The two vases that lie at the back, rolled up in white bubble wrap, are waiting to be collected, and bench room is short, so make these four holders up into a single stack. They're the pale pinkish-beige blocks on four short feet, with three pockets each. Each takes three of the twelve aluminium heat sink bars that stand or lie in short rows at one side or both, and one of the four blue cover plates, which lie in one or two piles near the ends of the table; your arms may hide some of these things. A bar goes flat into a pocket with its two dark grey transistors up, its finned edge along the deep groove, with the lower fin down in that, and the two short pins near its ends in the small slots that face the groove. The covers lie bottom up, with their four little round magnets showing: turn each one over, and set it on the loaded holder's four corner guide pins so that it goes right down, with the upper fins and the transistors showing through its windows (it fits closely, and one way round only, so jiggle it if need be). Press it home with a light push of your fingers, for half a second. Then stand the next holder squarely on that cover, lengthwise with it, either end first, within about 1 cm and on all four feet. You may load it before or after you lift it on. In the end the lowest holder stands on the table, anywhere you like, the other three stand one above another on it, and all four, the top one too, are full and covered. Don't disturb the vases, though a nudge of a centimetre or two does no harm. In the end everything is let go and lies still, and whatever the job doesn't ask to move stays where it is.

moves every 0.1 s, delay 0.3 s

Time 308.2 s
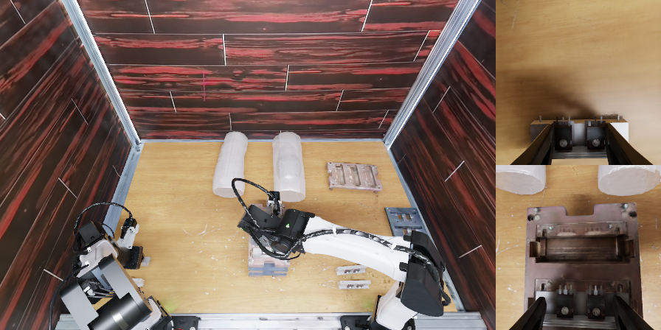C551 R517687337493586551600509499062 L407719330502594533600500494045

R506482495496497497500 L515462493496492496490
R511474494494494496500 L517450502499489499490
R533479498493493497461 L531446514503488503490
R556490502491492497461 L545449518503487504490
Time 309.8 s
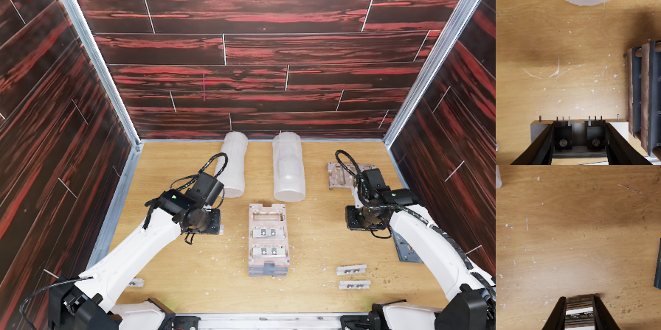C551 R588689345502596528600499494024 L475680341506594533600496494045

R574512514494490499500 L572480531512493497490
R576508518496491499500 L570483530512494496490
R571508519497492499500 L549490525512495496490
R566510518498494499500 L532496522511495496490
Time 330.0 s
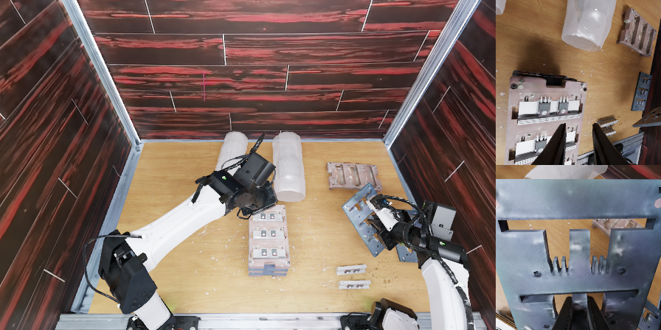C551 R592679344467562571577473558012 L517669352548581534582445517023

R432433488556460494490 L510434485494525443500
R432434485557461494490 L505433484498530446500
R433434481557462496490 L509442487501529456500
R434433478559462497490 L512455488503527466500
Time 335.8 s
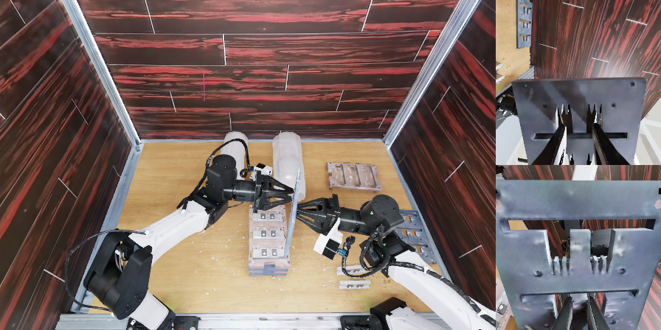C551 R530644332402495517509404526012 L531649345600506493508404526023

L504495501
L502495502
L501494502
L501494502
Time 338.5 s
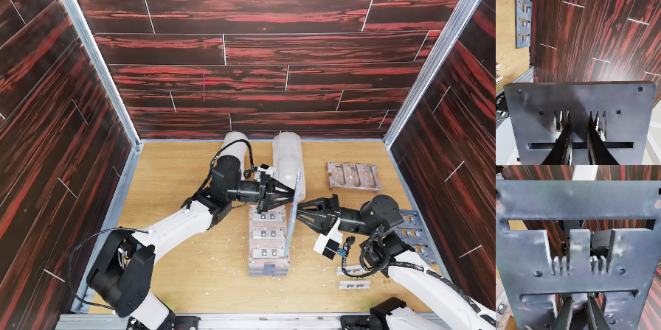C551 R530644332402494517510404525018 L534649345600507494508404526012

R500503500
R507503499
R514503497
R525502494
R533502491
R527494499490502500528 L496514498500500509490
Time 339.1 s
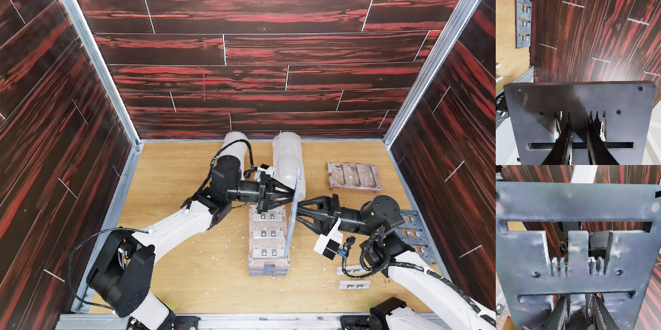C551 R530643331402494517510404524023 L534649345600507494508404526012

R518488507483505501528 L492529497499500519490
R520499525473515503516 L488531496501500526490
R529512541468525505500 L485524496505501528490
R539530552463533505500 L481521495508502531490
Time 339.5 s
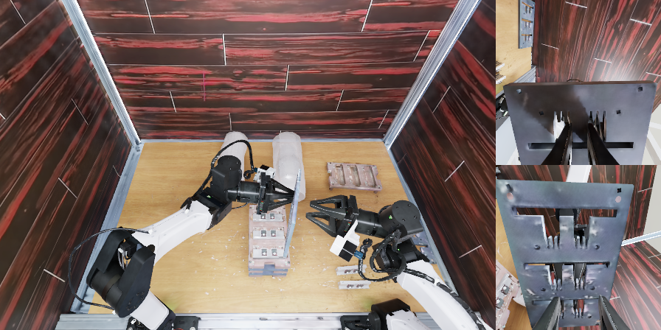C551 R540642331403494522512404525043 L533652344599511493512405527012

R542540556460536506500 L477525495508502535490
R543547555459537506500 L472532496508502542490
R544550554459538506500 L468538497507502548490
R546552553458538506500 L465540497507502554490
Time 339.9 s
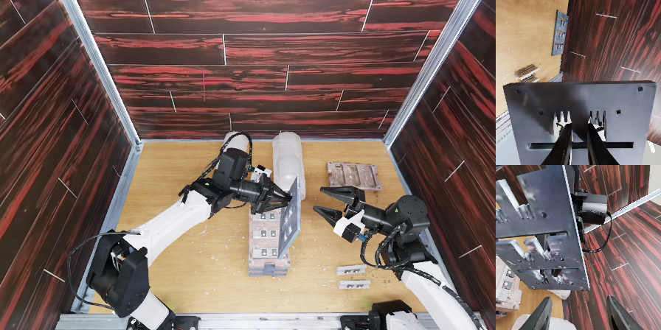C551 R548644341410498543523414545051 L530657345593535496535409521012

R547549553459539506500 L462538495508502556490
R547542550462539506500 L461535496509502557490
R547538548463539505500 L458533498510501558490
R547536544464538505500 L464531500510501555490
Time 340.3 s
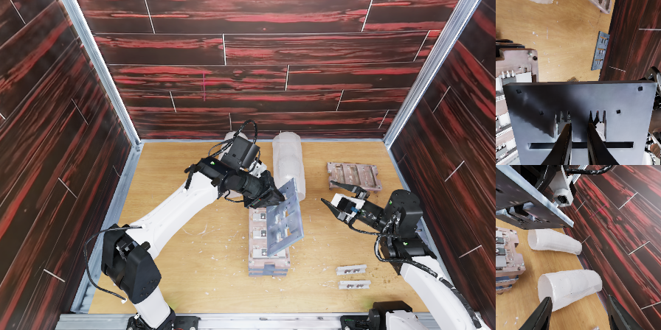C551 R559659357430518569546438563051 L525662348571570503569429512012

R547538543463538505500 L469530502511501552490
R546541540463538505500 L477531502508501542490
R545542536462538505500 L484530502506501532490
R545541533461538504500 L486526500503500521490
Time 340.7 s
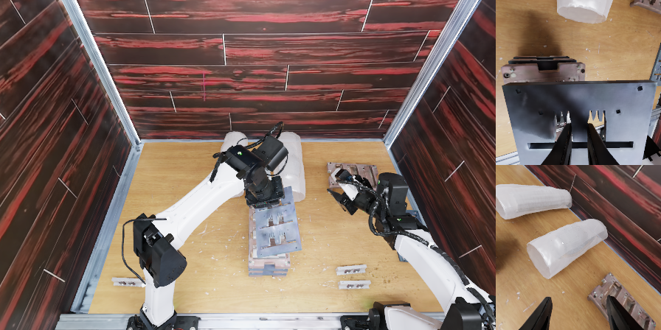C551 R571673372456545578571464561051 L520669350530594514595469503012

R544540530461538504500 L488520500501500513490
R543540528460538503500 L488515497499499509490
R542541524459537503500 L488515496498499508490
R539538524462534503500 L489511495498499507490
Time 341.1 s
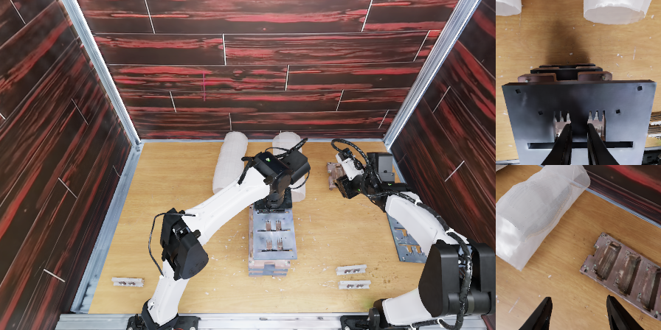C551 R583685386480571567590487541051 L520678351505598519600495499012

R536535522466531503500 L490508496499499506490
R530532522474525503500 L491505496499499505490
R525531523481520502500 L491504496499499505490
R516528509487512501500 L490503495499499505490
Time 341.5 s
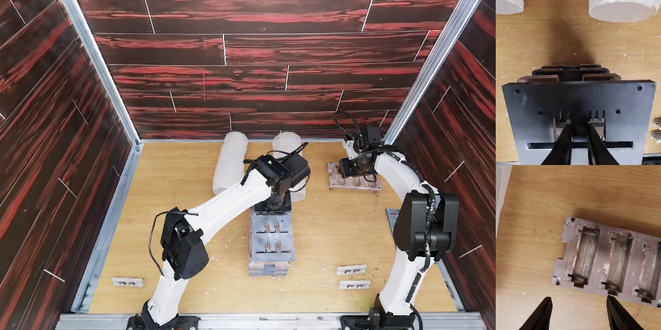C551 R594695402496590543599499511051 L519681351503598519600497499012

R510526497491506500500 L490503495499499505490
R506517488493503500500 L490502495498500505490
R505511492495502500500 L493500496499500504490
R505505496497502500500 L495499497
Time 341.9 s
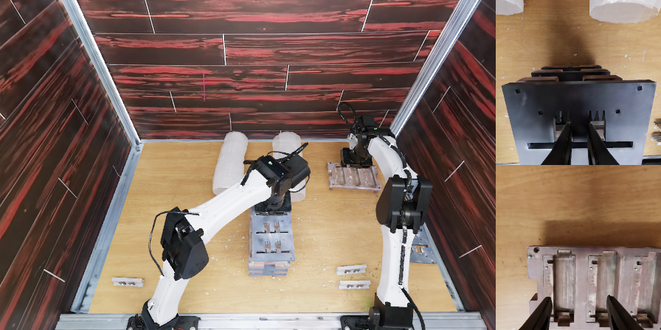C551 R600703412501595531600501493051 L519682351502598519600498499012

R505503496 L497498498
R505503496 L499498499
R505503496
R505503497 L502498500
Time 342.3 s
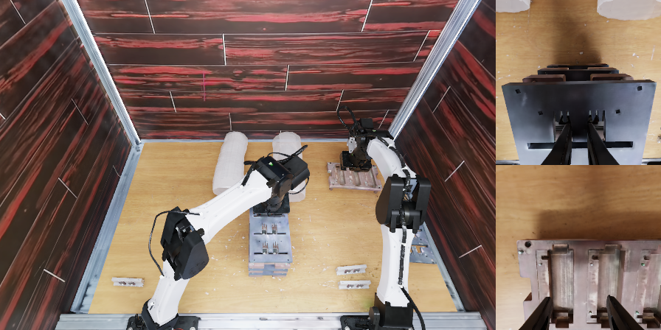C551 R600705411501596528600501492051 L517682350499598519600502500012

R504503498 L502498501
R503502500 L502498501
R501503500 L502498501
R500503501
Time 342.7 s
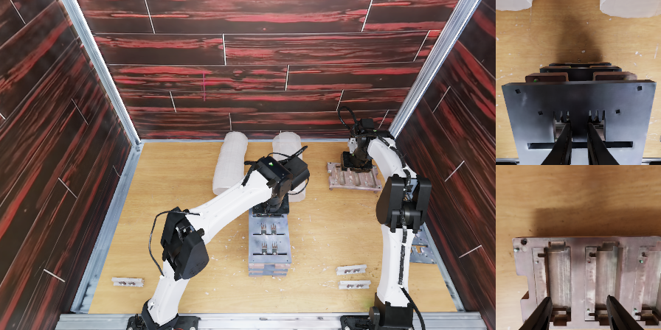C551 R601705410501596526600501491051 L516682350498598518600503500012

R499502500
hold
hold
hold
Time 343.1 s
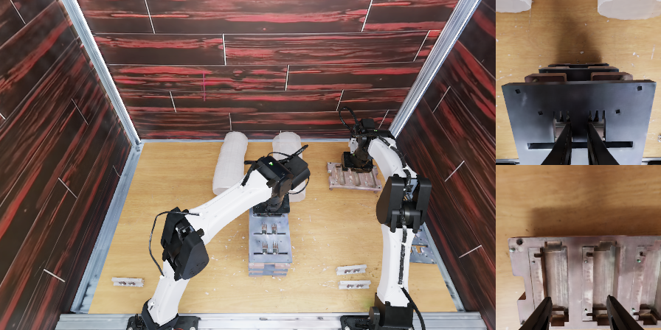C551 R601706410502597525600501490051 L517682350498598519600502500012

R500506501 L499505500
R501510501 L499508500
R502514501 L499510500
R501517500 L498510499
R501516500 L499507500
R501514502 L500505501
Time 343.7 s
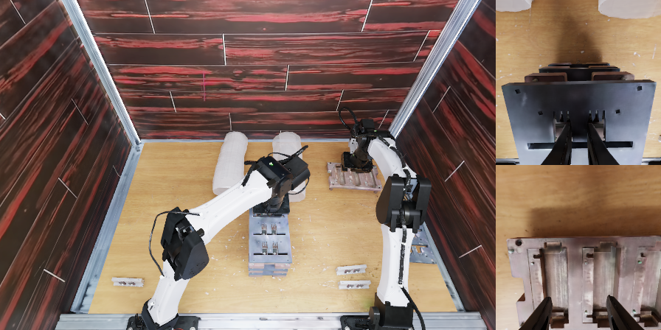C551 R601707410502597526600501490051 L516682350498598518600502500012

R501512502 L500503501
R501512502
R501514501
R501511500
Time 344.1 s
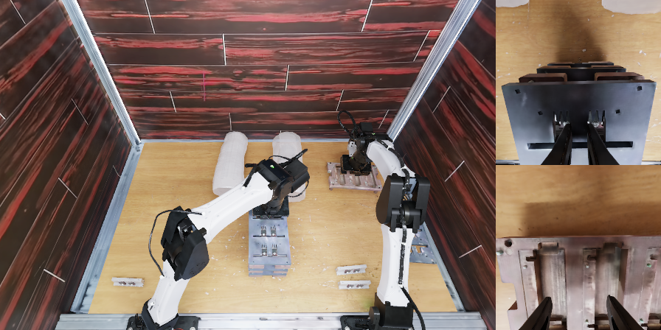C551 R601710410501597525600501490051 L516685350497598517600503500012

R501509500 L498500499
R501507500 L498499499
R501506500 L499497500
R501506500 L499496500
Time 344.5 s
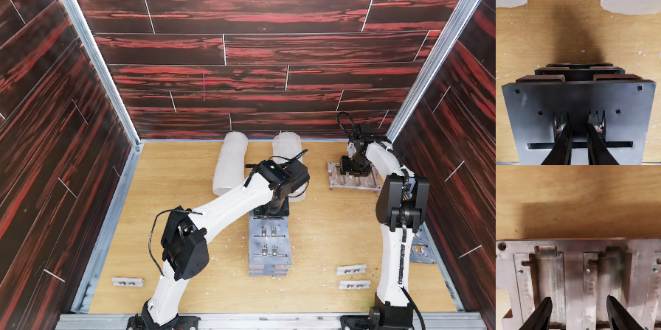C551 R601712410502597525600501490051 L517686350497598517600503500012

R501506499 L499496500
R501505499 L499498500
R501503500
hold
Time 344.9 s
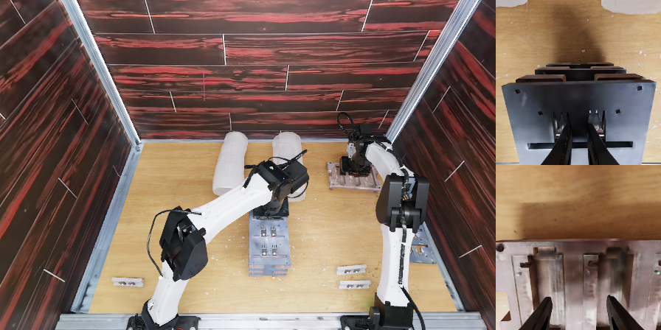C551 R601713410502597526600501490051 L516686350497598518600503500012

hold
hold
hold
hold
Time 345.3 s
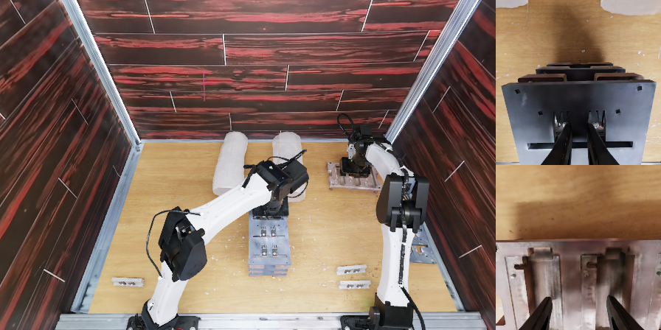C551 R602714410502597526600501490051 L516685350498598518600502500012

L501501501499501500490
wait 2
L502501500
L502501500
L502501501
L502501501
L502501501
L502501501
L501502501
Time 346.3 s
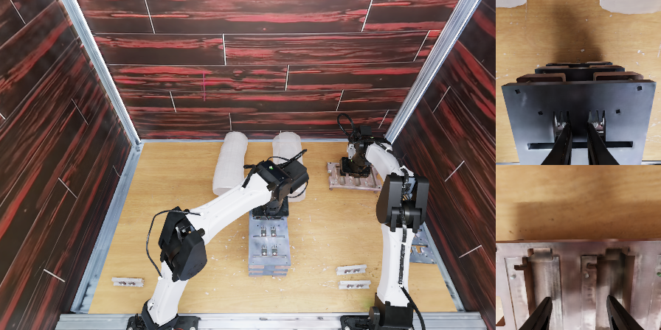C551 R602714410502597526600501490051 L517685350498598518600502499012

L501503501
L500505500
L500505500
L500504500
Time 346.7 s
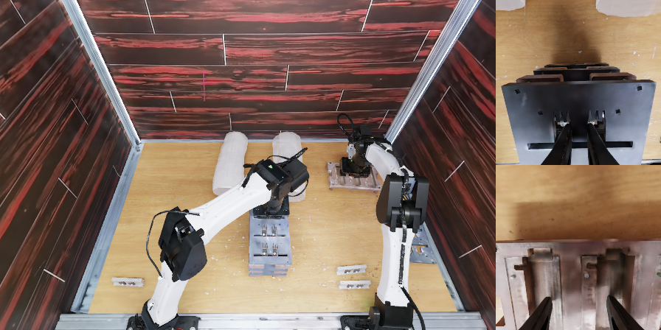C551 R602714410502597526600501490051 L517684350500598519600501498012

L499503500
hold
hold
hold
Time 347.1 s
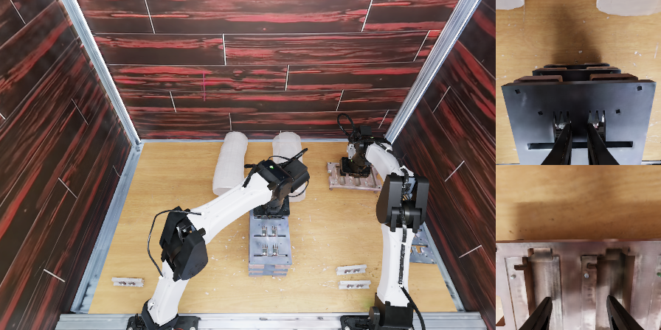C551 R602714410502597526600501490051 L517685350499598518600501498012

hold
L498500499
L498500499
L498500499
L497500499
L498500499
L498499500
L499497500
L499497500
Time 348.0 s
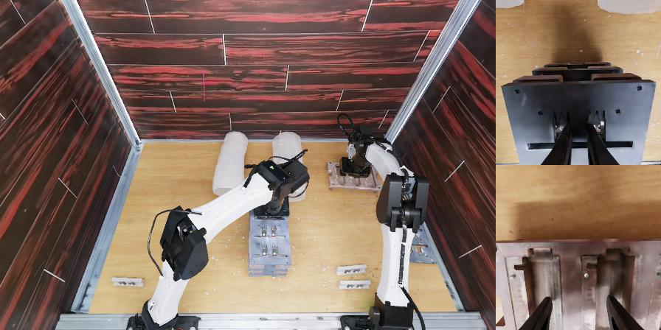C551 R602714410502597526600501490051 L517686350498598517600502498012

L499497500
L499498500
L499497500
L499498500
L499498500
L499497501
L500497501
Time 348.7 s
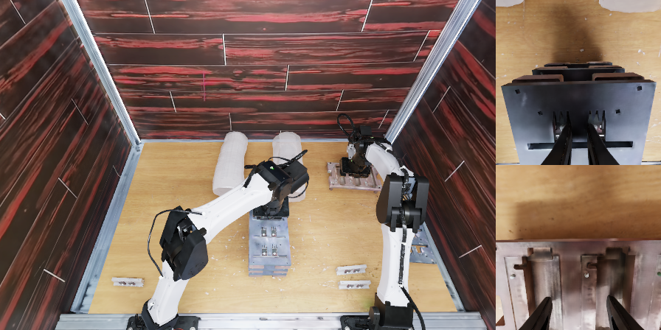C551 R602714410502597526600501490051 L517686350498598517600502498012

L500498501
L501498500
L501498500
L501498500
L501498500
L501498500
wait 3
L500499501501499500514
L500499501501499500509
L500499501501499500507
hold
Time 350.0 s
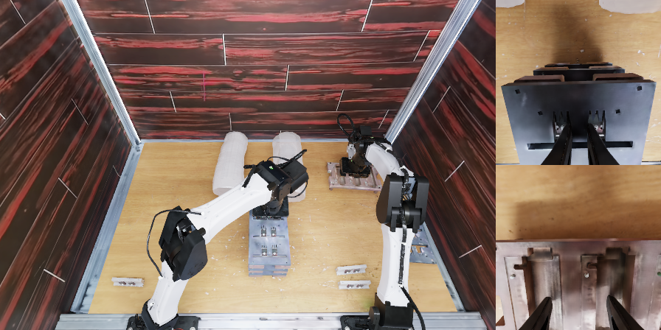C551 R602714410502597526600501490051 L517686350498598518600502498013

L500504501
L500505501
L500505501
L500505501
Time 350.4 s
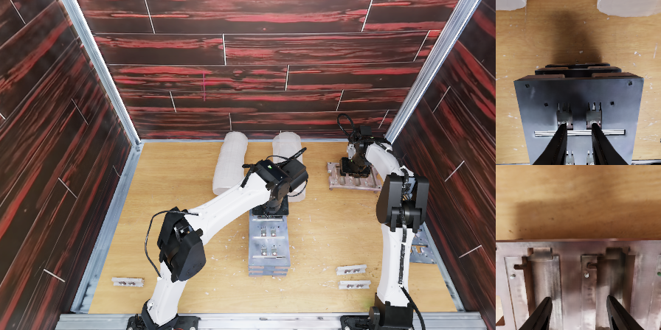C551 R602714410502597526600501490051 L517684350500598519600501499021

L500505500
L500505500
L500505500
L500505500
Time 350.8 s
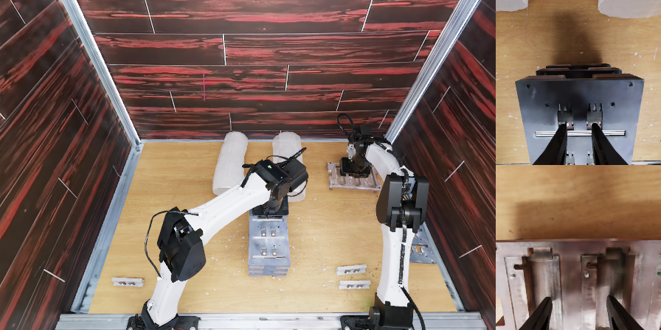C551 R602714410502597526600501490051 L517684350499598519600501499021

L500505500
L500505500
L500504500
L500503500
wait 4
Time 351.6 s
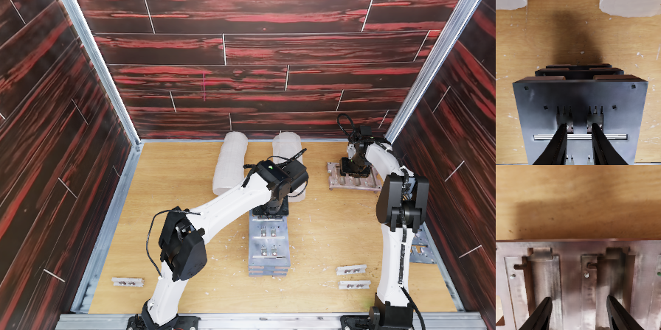C551 R602714410502597525600501490051 L517685350498598519600502499021

L501496497
L501492494
L501491488
L501492481
L500497479
L498499479
L497497486
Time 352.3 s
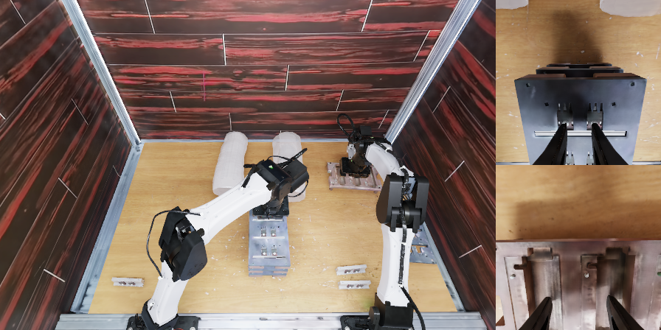C551 R602714410502597525600501490051 L517685349498598518600502500021

L497500490
L498505492
L498509492
L498512492
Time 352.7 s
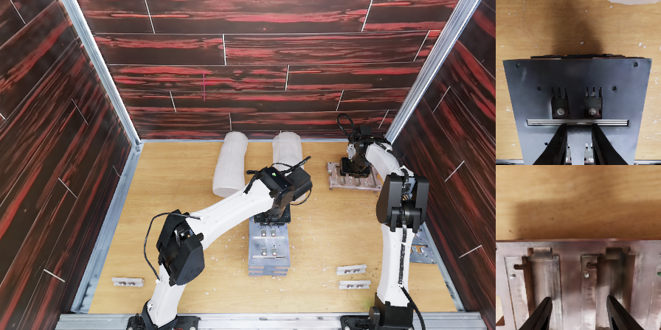C551 R602714410502597525600501490051 L517686345497598519600503500021

L498515492
L498517492497501501500
L498520492496501502500
L497523492495501502500
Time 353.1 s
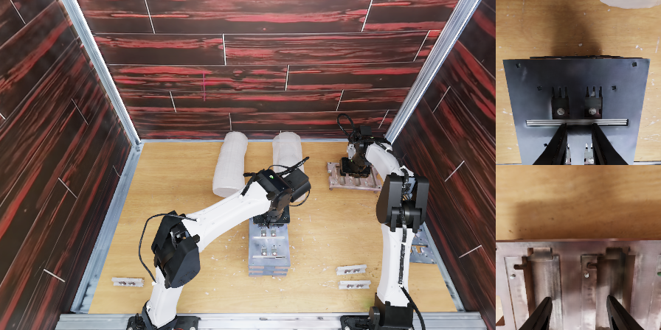C551 R602714410502597525600501490051 L517686345500598522600500500021

L497526491495501503500
L496526491494501503500
L496526491494501504500
L496526491493501505500
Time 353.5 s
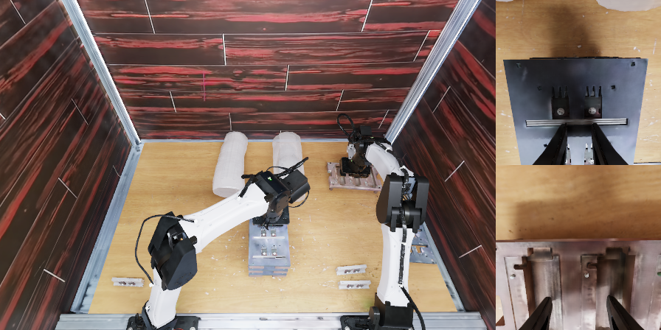C551 R602714410502597525600501490051 L517686345501597523600499500021

L497526491493501505500
L496526491493501505500
L496526491493501505500
L496526491493501505500
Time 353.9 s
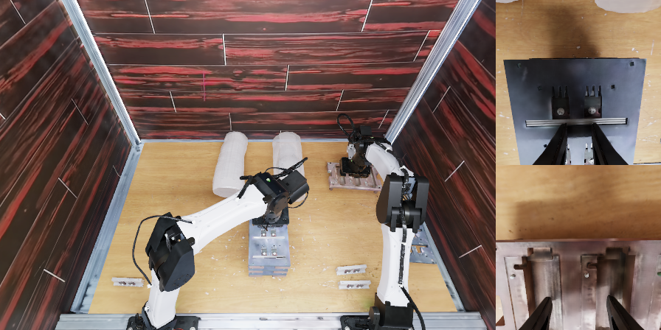C551 R602714410502597525600501490051 L517686345502597524600498500021

L496526491493501505500
L496526491493501505500
L496526491493501505500
L496526491493501505500
L496526491493501505500
L496526491493501505500
L496526491493501505500
R500499500500500500460 L498514495492501506500
R500500500500500500460 L499502499491501507500
R500500500500500500467 L500499499492501506500
R500500500500500500473 L500497497494501503500
R500500500500500500473 L497493495496501501500
R500500500500500500473 L498489496
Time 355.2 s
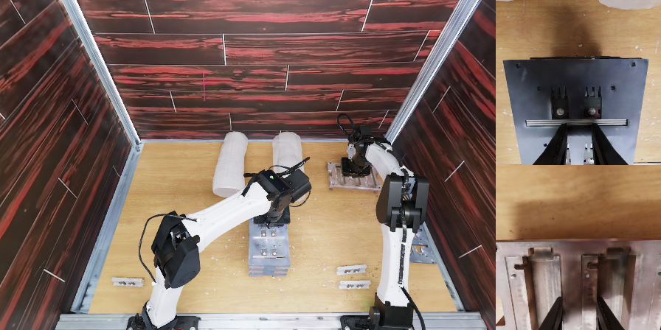C551 R602714410501597525600501490028 L518686346499598521600502500021

R502487498499504500490 L499487497498501499500
R503474495498509500490 L498487497499501498500
R501465487500524500490 L495479497499502498500
R499457480503538500490 L493469497500503498500
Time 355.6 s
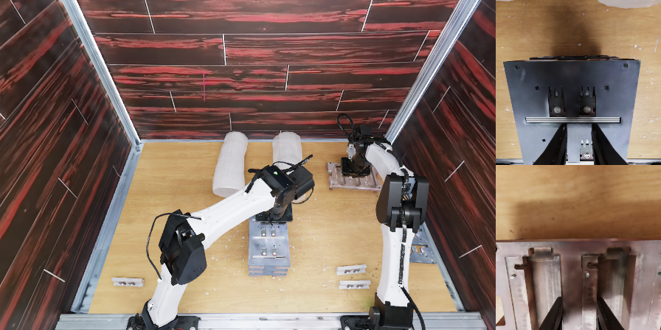C551 R602714410501597525600501490028 L518684346498598520600502500021

R495458470506549498490 L471470490502503497540
R490456460507556497490 L447480482503504497540
R488457457508559497490 L422494471502504499523
R489459460509560496490 L419492472505504496500
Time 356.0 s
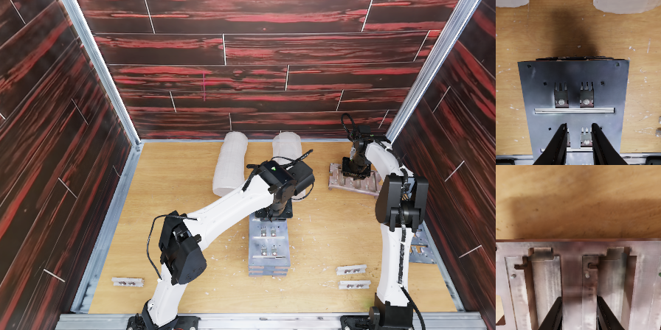C551 R602713405505598518595501470028 L518679346499598521600501499030

R492466461510561495490 L424499474507505494500
R493472459508562495490 L427510474506507495500
R492478459508559495490 L429519473505509497500
R491481460507555495490 L431521473504512497500
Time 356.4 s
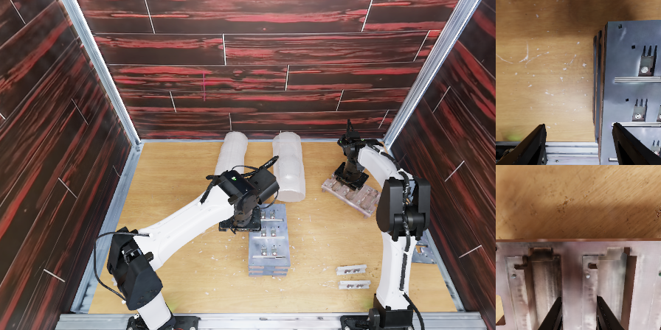C551 R595709391515598510568497427028 L492678336496598520600504499061

R494487466507544495490 L433521473504514496500
R497492472506534495490 L434522474505516496500
R502493482505521495490 L439521476506516496500
R505492492506512495490 L445520479507517497500
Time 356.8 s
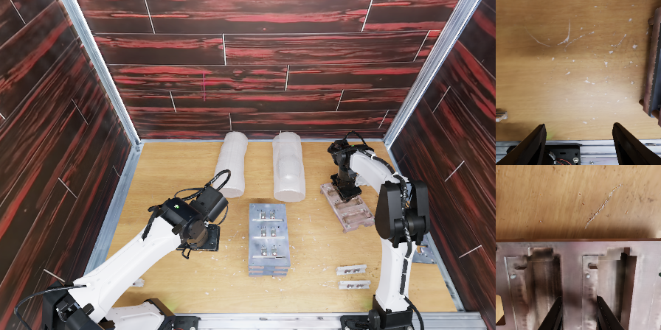C551 R589710379521598501522496403028 L464685326497598522600504497061

R506492496505506495490 L453517485507517498500
R508494495504503495490 L458516490508519499500
R508497494502502495490 L457515494509519501500
R507500494502502496490 L454514496511518502500
